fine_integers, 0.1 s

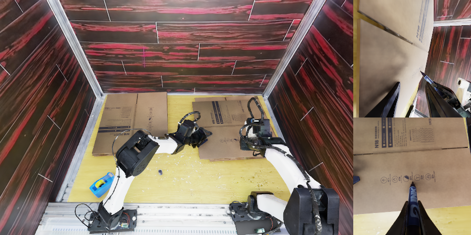R 286 -327 111, 52 -5 -85, -9 -100 1, 18. L 359 -157 65, 30 -85 -44, 15 -41 90, 49. Camera -120 35 874, 61 -3 -79, -6 -100 -1
28623,-32740,11119,29894,-1227,8371,1770,35867,-15702,6466,19984,3431,2152,4941

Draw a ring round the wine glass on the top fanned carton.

29924,-32477,12432,29966,-1032,8540,0,35576,-15452,6601,20184,3536,2013,4979
